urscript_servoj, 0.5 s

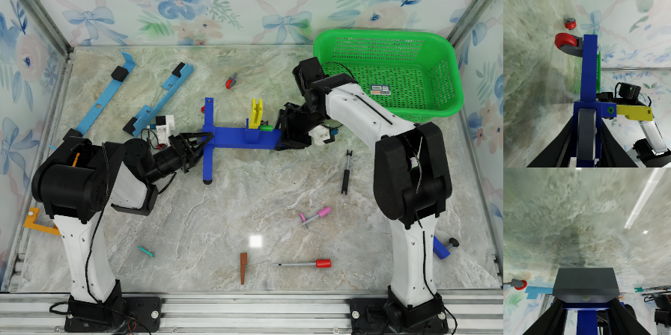R joints 22 129 101 -50 -27 113, 413 -60 53, -1 49 -87, -100 -2 1, 46. L joints -9 127 37 82 45 -79, 404 120 69, 58 -81 -10, 0 -12 99, 30. Camera -2 0 844, 39 1 -92, 0 -100 -1
servoj([0.3778, 2.2465, 1.7580, -0.8783, -0.4799, 1.9774]) # right
rq_move(129) # right
servoj([-0.1592, 2.2112, 0.6371, 1.4238, 0.7864, -1.3822]) # left
rq_move(173) # left

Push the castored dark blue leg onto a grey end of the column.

servoj([0.3819, 2.2606, 1.7541, -0.8707, -0.4631, 1.9705]) # right
rq_move(254) # right
servoj([-0.1543, 2.2363, 0.6274, 1.4410, 0.7914, -1.3584]) # left
rq_move(182) # left
